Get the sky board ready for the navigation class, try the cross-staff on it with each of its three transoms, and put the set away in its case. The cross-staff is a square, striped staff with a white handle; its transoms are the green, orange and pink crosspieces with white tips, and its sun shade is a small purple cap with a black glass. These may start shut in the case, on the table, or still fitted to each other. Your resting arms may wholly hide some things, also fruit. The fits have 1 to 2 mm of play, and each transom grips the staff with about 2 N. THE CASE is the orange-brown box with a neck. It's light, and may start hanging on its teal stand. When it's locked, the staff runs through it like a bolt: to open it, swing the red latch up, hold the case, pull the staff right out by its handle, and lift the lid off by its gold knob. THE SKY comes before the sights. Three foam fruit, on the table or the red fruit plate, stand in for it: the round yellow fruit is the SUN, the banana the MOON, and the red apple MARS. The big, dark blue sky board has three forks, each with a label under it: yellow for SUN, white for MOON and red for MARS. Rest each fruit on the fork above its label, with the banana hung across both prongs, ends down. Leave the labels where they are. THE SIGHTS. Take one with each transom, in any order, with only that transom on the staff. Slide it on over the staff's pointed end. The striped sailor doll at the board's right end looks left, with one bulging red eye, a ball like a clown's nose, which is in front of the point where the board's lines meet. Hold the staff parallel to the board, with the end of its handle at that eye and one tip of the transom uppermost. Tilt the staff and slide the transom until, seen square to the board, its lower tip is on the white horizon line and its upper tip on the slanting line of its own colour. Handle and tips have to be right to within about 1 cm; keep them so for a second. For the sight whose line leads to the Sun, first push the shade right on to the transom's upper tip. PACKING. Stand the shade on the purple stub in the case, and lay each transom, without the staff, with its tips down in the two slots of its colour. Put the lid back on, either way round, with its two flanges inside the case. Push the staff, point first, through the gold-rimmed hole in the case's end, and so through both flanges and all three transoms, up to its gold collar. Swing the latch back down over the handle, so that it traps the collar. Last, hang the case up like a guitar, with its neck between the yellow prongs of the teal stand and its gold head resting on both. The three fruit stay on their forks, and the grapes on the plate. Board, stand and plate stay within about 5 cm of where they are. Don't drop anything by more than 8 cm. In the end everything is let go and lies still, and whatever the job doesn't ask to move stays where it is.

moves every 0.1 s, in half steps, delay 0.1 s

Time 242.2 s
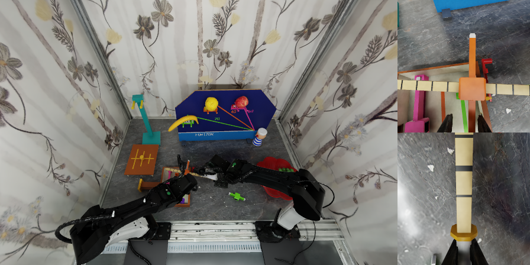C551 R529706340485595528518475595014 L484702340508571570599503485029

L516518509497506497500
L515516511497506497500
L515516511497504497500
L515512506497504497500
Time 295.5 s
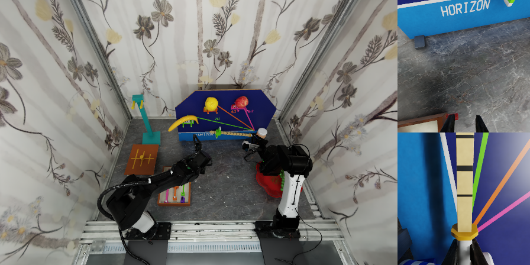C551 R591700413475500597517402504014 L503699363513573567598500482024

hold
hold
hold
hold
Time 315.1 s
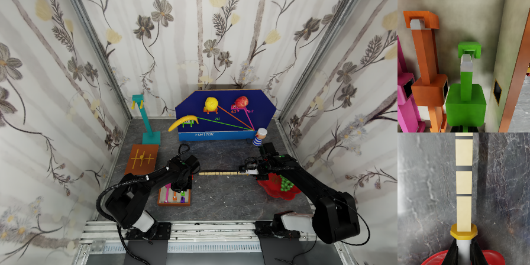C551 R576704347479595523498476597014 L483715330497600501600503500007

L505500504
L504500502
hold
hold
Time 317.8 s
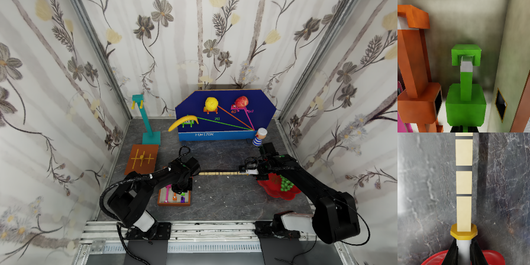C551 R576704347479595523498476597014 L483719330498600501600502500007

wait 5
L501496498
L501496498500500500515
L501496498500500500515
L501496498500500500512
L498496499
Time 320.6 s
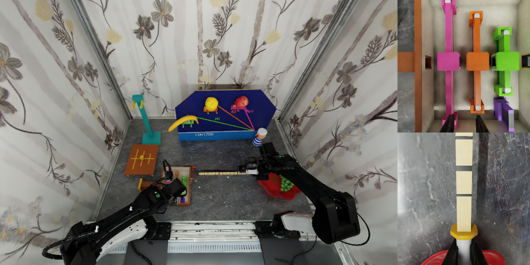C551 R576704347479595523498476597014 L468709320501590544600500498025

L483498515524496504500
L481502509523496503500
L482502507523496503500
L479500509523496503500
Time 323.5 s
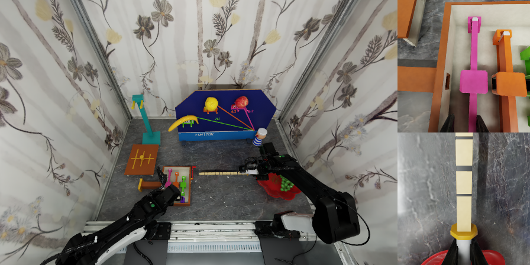C551 R576704347479595523498476597014 L460718327494580560600505504025

L518512514501506492500
L515510511499506491500
L517502507499506491500
L516500504499506493500
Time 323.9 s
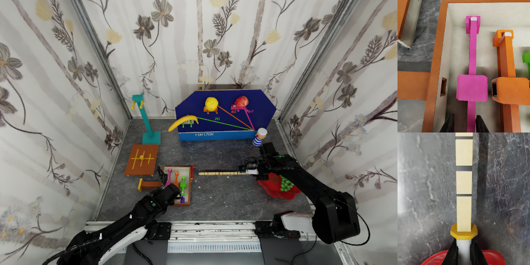C551 R576704347479595523498476597014 L461719328495579561600504503025

L515500500499506493500
L513500499498504495500
L512500498498504495500
L511500500
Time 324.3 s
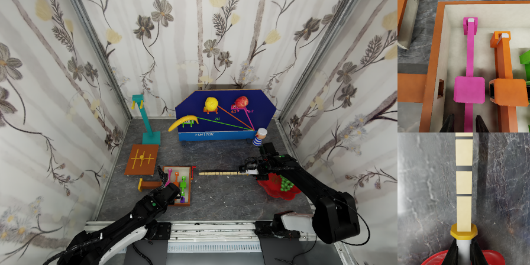C551 R576704347479595523498476597014 L461719328496579561600503502025

L508500501
L506498500
hold
hold
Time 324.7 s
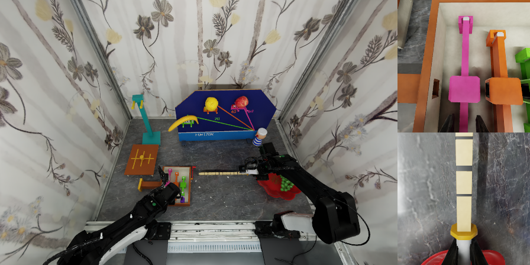C551 R576704347479595523498476597014 L462720328498580560600502501025

hold
L499498502500500500475
L499498502500498500475
L500498500500500500490
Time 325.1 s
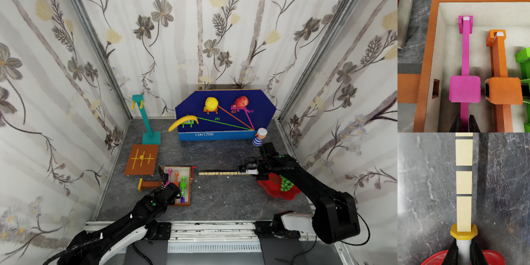C551 R576704347479595523498476597014 L462720328498580560600502501008

L500498500500500500493
L500498500500500500493
L500498500500500500493
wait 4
R471502503502498501490 L500472500
R440504503501498503490 L499448502
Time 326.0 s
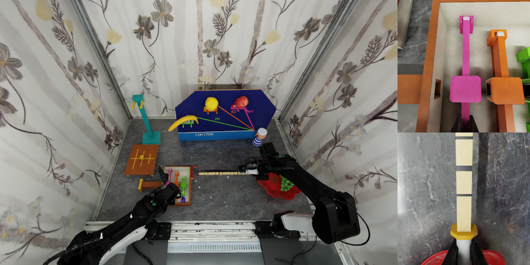C551 R576704347479595523498476597014 L462719328498580559600502501008

R432506506 L497440501
R426508512 L498436499
R422504519503508503490 L492440494498498504493
R427498524505508504490 L490448492496498505493
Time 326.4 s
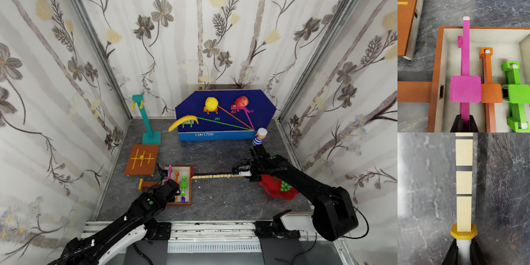C551 R564707345478596519493479598014 L464708330500579562600500501008

R450490527507508505490 L516468509509498504493
R478488527507510505490 L536488524518498503493
R490488524507508503490 L543500531521496502493
R491490520506506502490 L539498540527492498493
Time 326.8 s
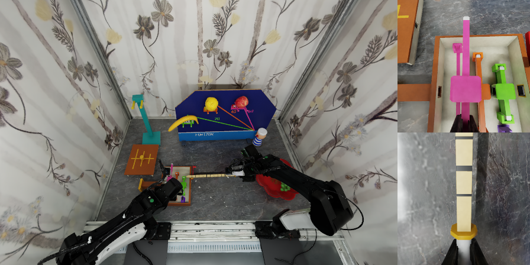C551 R559707346477595520496478597014 L468705330500578563600503496008

R492490518506504502490 L534494543531488493493
R490490518506502502490 L531494539529490493493
R491492516 L525496534526490494493
R493494512 L518496529524490495493
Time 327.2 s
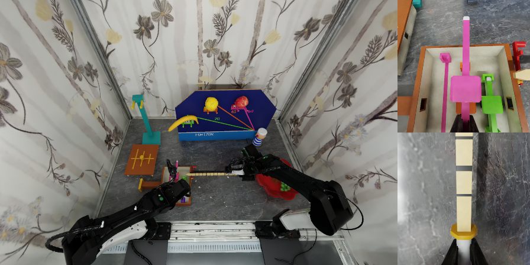C551 R559706347476595522497477597014 L474706334499573569600503498008

R496498505 L513496525521492496493
L510498522519492497493
L509500519516492498493
L510502517516494498493
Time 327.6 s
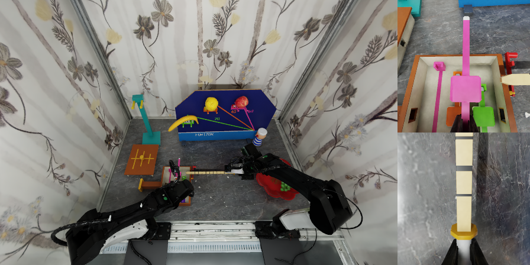C551 R558706349476594523498475597014 L477705337499568574600502499008

L506500516514494497493
L502498512513494499493
L497498507511494500493
L494500504509494499493
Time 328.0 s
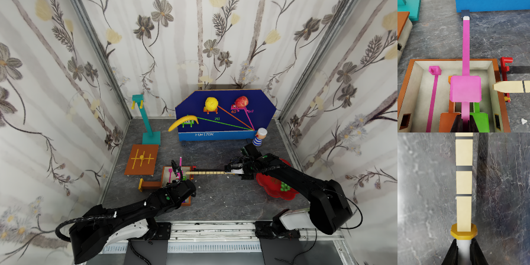C551 R558706349476594523498475597014 L479706339500566575600501499008

L491502505506494500493
L491502505506494500493
L492502503506496500493
L495502502
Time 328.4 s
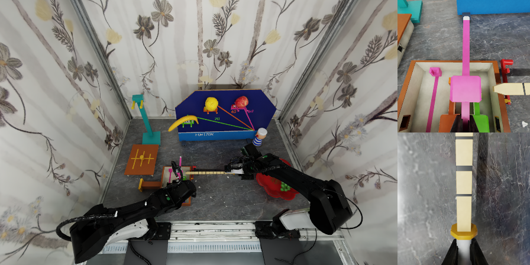C551 R558706349476594523498475597014 L478706339499564577600501501008

hold
hold
hold
hold
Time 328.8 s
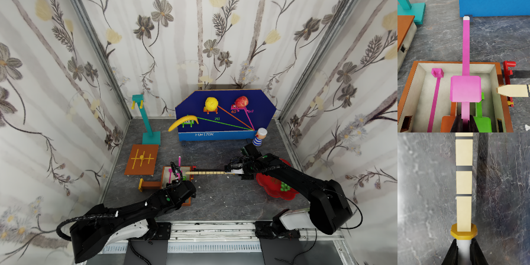C551 R558706349476594523498475597014 L478706340498562578600501502008

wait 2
L505498498
L510494498499498502493
L512492498
L513488499
L516480503501496503493
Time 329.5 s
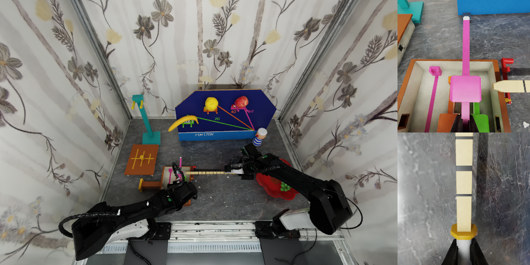C551 R558706349476594523498475597014 L479706339498563578600502501008

L516480503
L509484504
L501488503
L498490504
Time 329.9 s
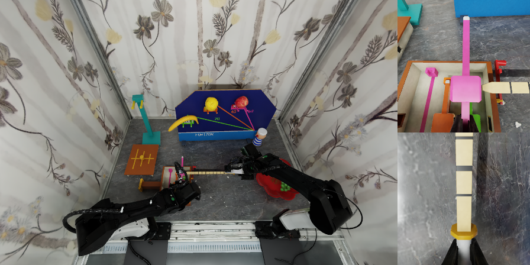C551 R558706349476594523498475597014 L482705339497562578600502502008

L498490504
L501490503
L501490503
L501492503
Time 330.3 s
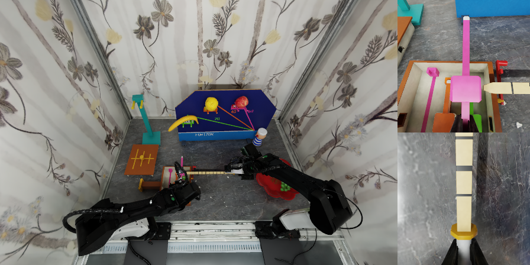C551 R558706349476594523498475597014 L482704339497562578600502503008

L499496502
hold
hold
hold
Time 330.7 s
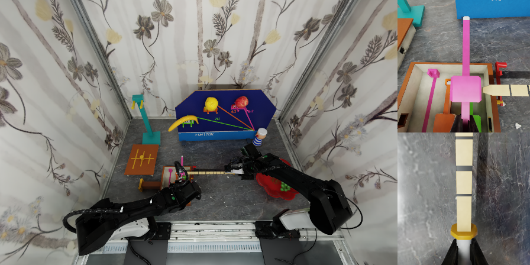C551 R558706349476594523498475597014 L481704339496562578600503503008

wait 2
L506500500
L513500501
L513500501
L515500500501498498493
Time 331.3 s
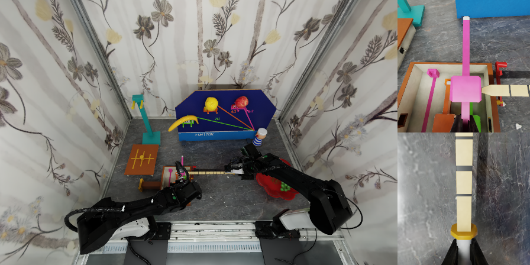C551 R558706349476594523498475597014 L482704339495563578600504503008

L517500501
L515500500
L513500499
L515500500
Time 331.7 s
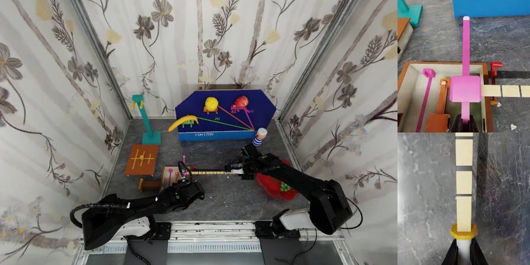C551 R558706349476594523498475597014 L484704339495563578600504504008

L513498499
L515498500
L517498501503500499493
L513500501
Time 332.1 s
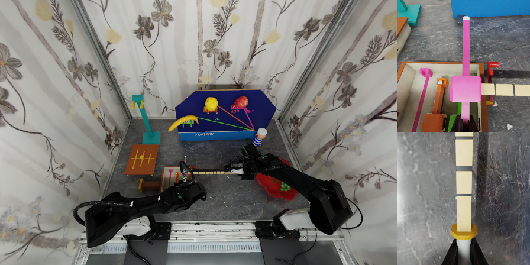C551 R558706349476594523498476597014 L487704339495563578600504504008

L509500499
L504498500
L504498500
L504498500
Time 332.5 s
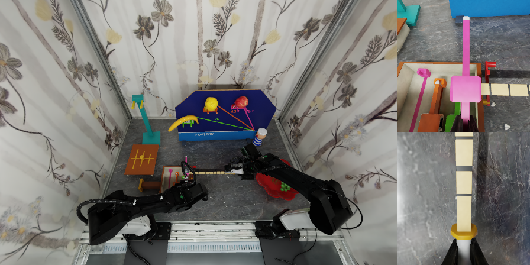C551 R558706349476594523498475597014 L487705339494563578600504504008

L504498500
hold
hold
hold
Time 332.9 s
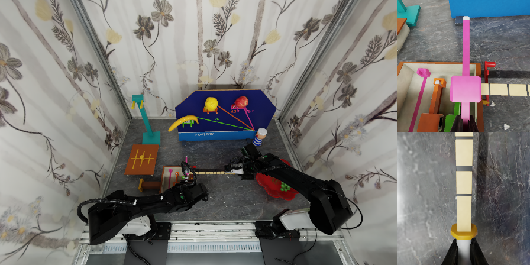C551 R558706349476594523498475597014 L488705339494562578600504504008

L502498501502502496493
L500498500501506492493
R498500499 L500498500500506494493
R498500499 L500500500500506494493
R498502499 L503504499500506496493
R498502499 L503504499500504496493
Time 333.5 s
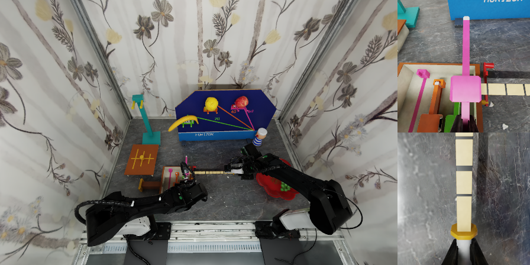C551 R558706349475594523498475597014 L488704339496561579600503503008

R492502499 L503504499
R486502498 L503504499
R487502499
R484500502 L506500500
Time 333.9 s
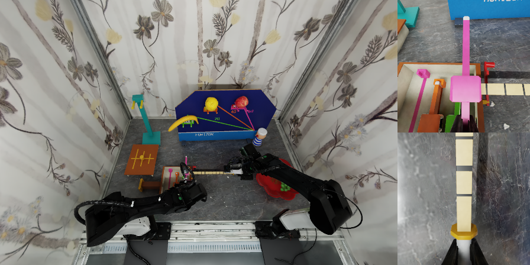C551 R557706348476594523498476597014 L487705339496561579600503502008

R481498505 L508498501
R479498504 L510498502
R477498503 L511496500
R475498503 L513496501
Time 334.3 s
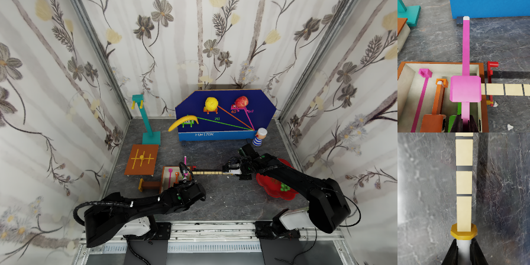C551 R555706348476594523498476597014 L486705339496562579600503503008

R474498504 L511496500
R474498504 L506496500
R472498504 L504496500
R474498504
